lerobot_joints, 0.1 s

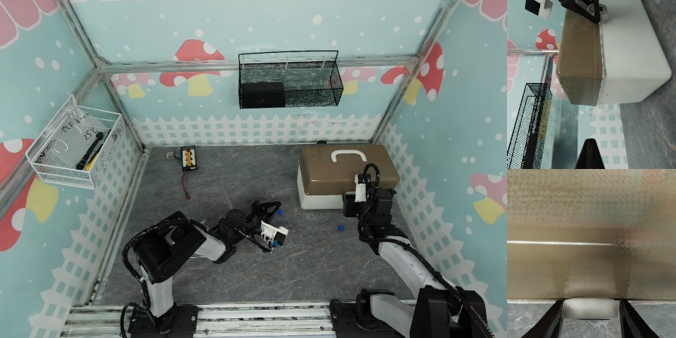R joints -3 65 29 5 -2 -2, 349 -320 146, 85 -2 -52, -2 -100 1, 47. L joints -47 108 36 71 7 90, 314 -53 156, 60 -80 -3, -2 2 -100, 0. Camera -108 29 884, 62 0 -78, -1 -100 -1
{"right_j1.pos": -2.7, "right_j2.pos": 64.9, "right_j3.pos": 29.0, "right_j4.pos": 4.8, "right_j5.pos": -2.4, "right_j6.pos": -1.7, "right_grip.pos": 51, "left_j1.pos": -47.1, "left_j2.pos": 107.8, "left_j3.pos": 35.7, "left_j4.pos": 70.9, "left_j5.pos": 7.0, "left_j6.pos": 90.0, "left_grip.pos": 0}

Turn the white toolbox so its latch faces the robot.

{"right_j1.pos": -1.9, "right_j2.pos": 64.2, "right_j3.pos": 28.2, "right_j4.pos": 5.4, "right_j5.pos": -4.0, "right_j6.pos": -1.7, "right_grip.pos": 2, "left_j1.pos": -47.1, "left_j2.pos": 107.8, "left_j3.pos": 35.7, "left_j4.pos": 70.9, "left_j5.pos": 7.0, "left_j6.pos": 90.0, "left_grip.pos": 0}
